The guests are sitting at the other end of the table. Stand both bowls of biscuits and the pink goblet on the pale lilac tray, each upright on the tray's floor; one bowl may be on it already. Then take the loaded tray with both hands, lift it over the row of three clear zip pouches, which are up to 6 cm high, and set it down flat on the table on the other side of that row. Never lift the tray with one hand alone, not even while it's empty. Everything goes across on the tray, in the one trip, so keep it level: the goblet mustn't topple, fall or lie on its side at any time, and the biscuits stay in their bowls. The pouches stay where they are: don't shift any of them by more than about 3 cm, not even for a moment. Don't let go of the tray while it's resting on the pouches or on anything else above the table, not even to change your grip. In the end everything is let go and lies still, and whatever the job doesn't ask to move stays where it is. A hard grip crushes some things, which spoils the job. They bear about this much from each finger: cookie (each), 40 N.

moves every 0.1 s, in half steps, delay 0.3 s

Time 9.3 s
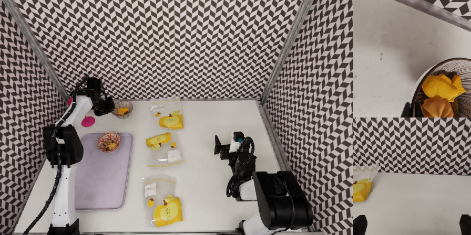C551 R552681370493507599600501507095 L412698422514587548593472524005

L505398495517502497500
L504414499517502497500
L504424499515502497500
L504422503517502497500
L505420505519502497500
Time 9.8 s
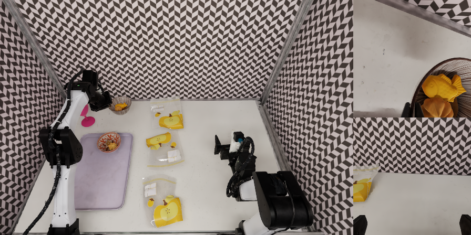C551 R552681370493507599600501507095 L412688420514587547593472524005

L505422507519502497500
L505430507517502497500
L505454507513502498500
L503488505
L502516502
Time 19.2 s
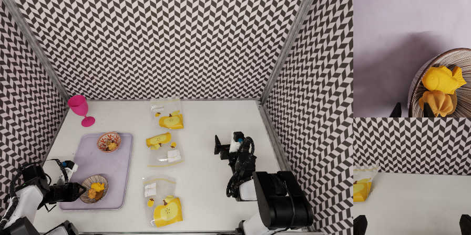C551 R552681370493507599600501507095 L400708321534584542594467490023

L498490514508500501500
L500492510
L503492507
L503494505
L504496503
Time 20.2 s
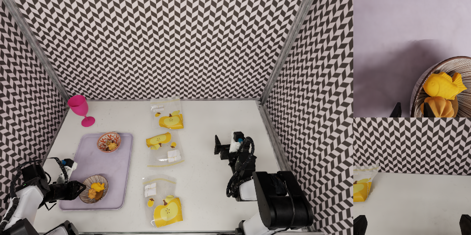C551 R552681370493507599600501507095 L400707323533583546594469488023

L481444503
L470410523508498501500
L465396539513496504500
L475418550519494505512
L483444560521490506512
L487468563522488504507
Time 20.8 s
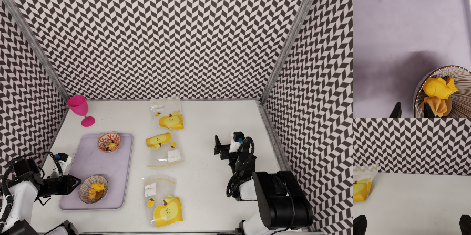C551 R552681370493507599600501507095 L396697327531581550595471488023

L481464576527486507508
L471458586532484512508
L468458588532484514500
L464460591532482516509
L459460596532478516509
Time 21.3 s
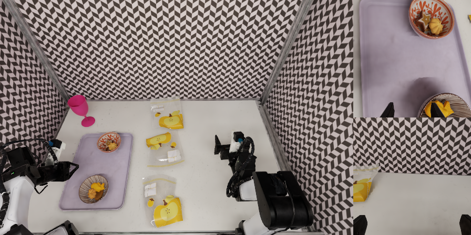C551 R552681370493507599600501507095 L394687337527575560596475488038

L456456600534476516505
L460464576526480515500
L458462578524480514510
L455458585522478516510
L454454600524478516505
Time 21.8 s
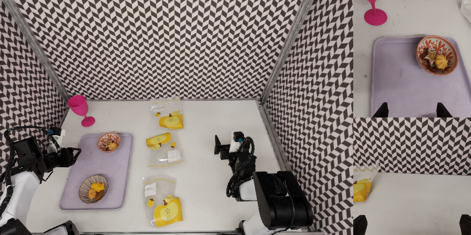C551 R552681370493507599600501507095 L392682352520564574598481490051

L460460580520480516500
L458462580518480515509
L457462586516478515509
L454464600514478515506
L460470576512480514500
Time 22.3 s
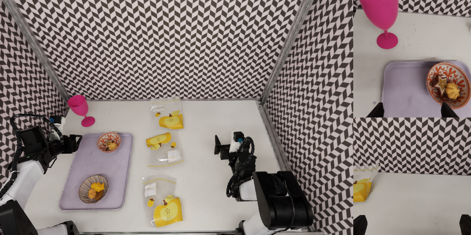C551 R552681370493507599600501507095 L389678367511557581599487496062

L459474574508478512510
L458476580504478511510
L457478596502476513505
L461486572500480510500
L462494564496478510510
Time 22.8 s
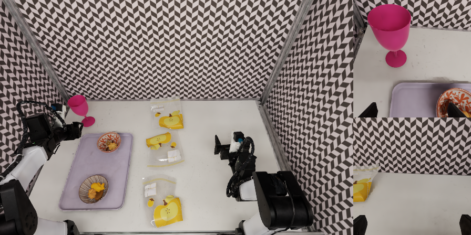C551 R552681370493507599600501507095 L385674381503554584600491502076

L462498564492478509510
L463500573490478508506
L464506565491480507500
L465512547489480506507
L467512537491482507507
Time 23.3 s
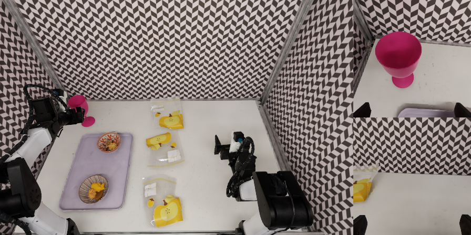C551 R552681370493507599600501507095 L382670397496554584599494508088

L472510532491484507500
L475510526493486507500
L476512522493486507500
L476514520495488505500
L476512520495488505500
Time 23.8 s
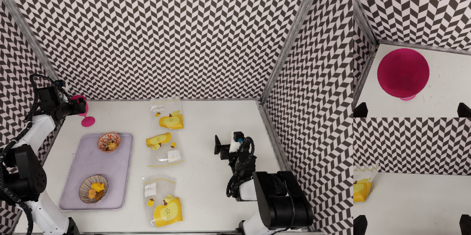C551 R552681370493507599600501507095 L380669407491557581599496514094

L476512522495488505500
L478510521495488505500
L481510515497490506500
L483512507497490506500
L481512505497490506500
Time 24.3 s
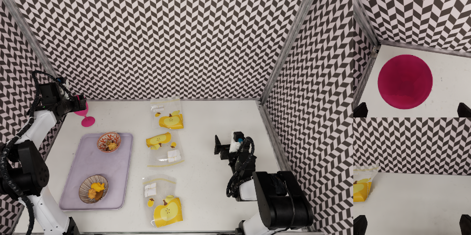C551 R552681370493507599600501507095 L379669410489559580599496516094

L481512505497492506500
L481510505497492506500
L485508505499494506500
L489504504499494504500
L493500503
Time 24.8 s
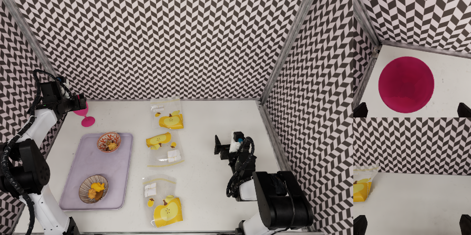C551 R552681370493507599600501507095 L378670411487560579598497518094

L495496503
L500496502
hold
hold
hold
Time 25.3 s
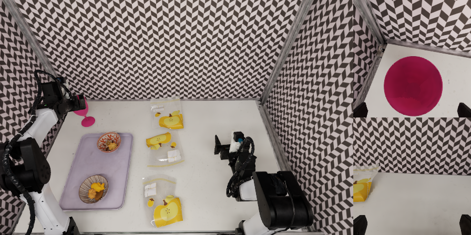C551 R552681370493507599600501507095 L376671411483560578598500521094

L501502506
L500504512
L499506516
L500506514
L500504514
L497502516
L497502520
L497500516
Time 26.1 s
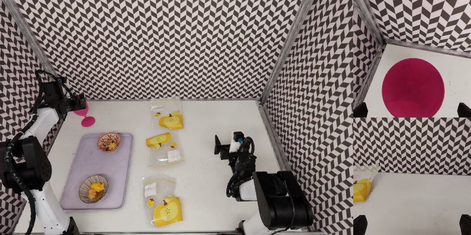C551 R552681370493507599600501507095 L376673413483561578598500521094

L498502514
L498502514
L497504518
L500504514
L498508512
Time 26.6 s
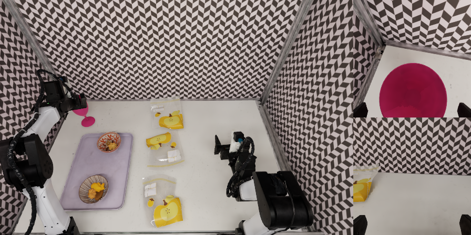C551 R552681370493507599600501507095 L375674416483561578598500521094

L498508512
L500508514
L500506512
L500508510
L499508508
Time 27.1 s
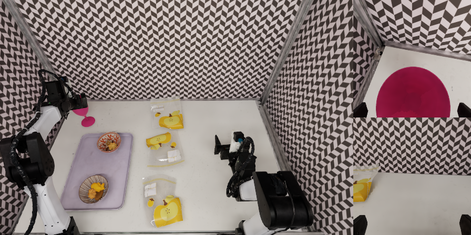C551 R552681370493507599600501507095 L375675417483561578598500521094

L498512510
L501512506
L499518506
L499520504
L499526504
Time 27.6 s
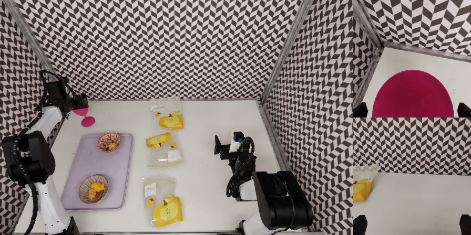C551 R552681370493507599600501507095 L374677419483560578598500521094

L502526500
L502530500
L500532498
L502536500
L502536498
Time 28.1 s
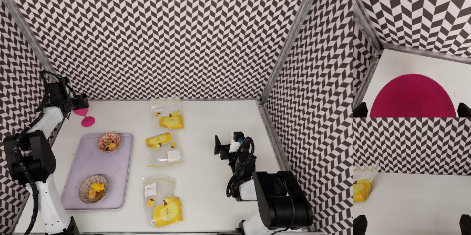C551 R552681370493507599600501507095 L374678421483559579598500521094

L502536498
L500534498
L502536498
L502532498
L503528496
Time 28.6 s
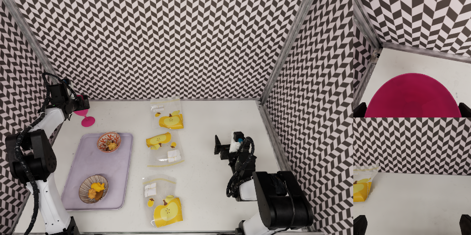C551 R552681370493507599600501507095 L374681421483559579598500521094

L503522496
L501520494
L501520494
L503518494
L501510496
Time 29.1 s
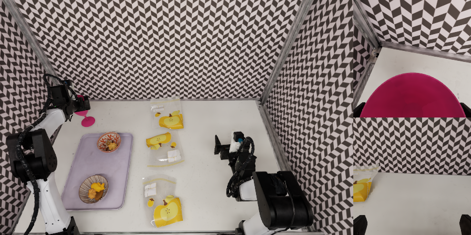C551 R552681370493507599600501507095 L374683422483559579598500521094

hold
hold
hold
hold
L500500500500502500495
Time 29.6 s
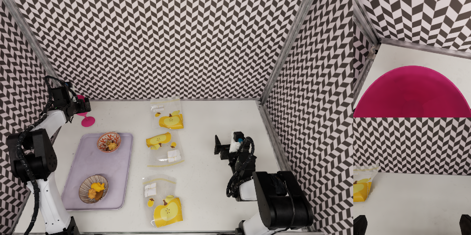C551 R552681370493507599600501507095 L374686421483560578598500521094

L500500500500502500495
L500500500500500500493
L500500500500500500493
L500500500500500500493
L500500500500500500493
L500500500500500500493
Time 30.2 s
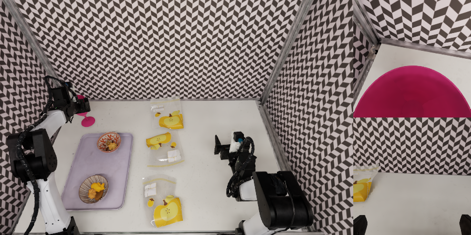C551 R552681370493507599600501507095 L374686421483560578598500521087

L500500500500500500493
L500500500500500500493
L500500500500500500495
L500500500500500500506
L500484500
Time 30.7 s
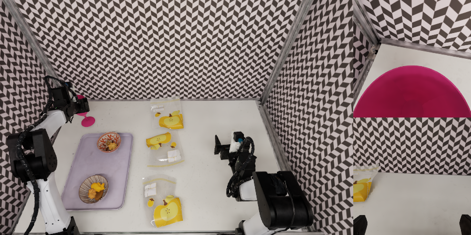C551 R552681370493507599600501507095 L374686421483560578598500521080

L500468500
L503434494
L504400489
L507366481
L511342471
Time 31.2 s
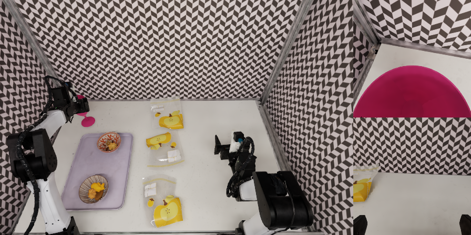C551 R552681370493507599600501507095 L374686421483560578598500521080

L509362471506500501500
L511368471508500501500
L511380471506500501500
L510410475
L510424479
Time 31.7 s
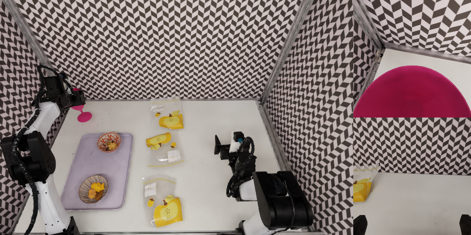C551 R552681370493507599600501507095 L375671419484562577598500521080

L509438481506500501500
L509442485508500501500
L506438489510500502500
L506436491512500502500
L505438493512500502500
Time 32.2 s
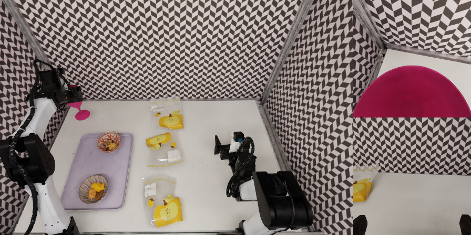C551 R552681370493507599600501507095 L375665417484563576598500521080

L503452496510500502500
L502474500
hold
L500516502
L500518502
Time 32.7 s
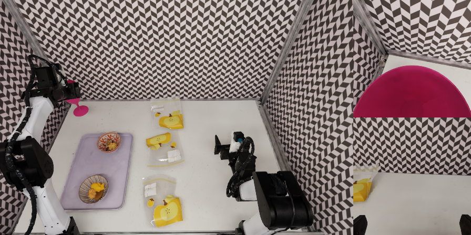C551 R552681370493507599600501507095 L376656416484559579598499521080

L500516502
L500516502
L500516502
L500516502
L500516502
L500516502
L500516502
L500514502
L500514502
L500510502
L500506500
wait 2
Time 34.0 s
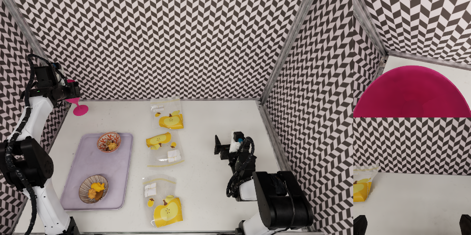C551 R552681370493507599600501507095 L376656416484559579598499521080

hold
L500496500
hold
L499502473
L497506447500504500500
L494496420
L493454413511506504500
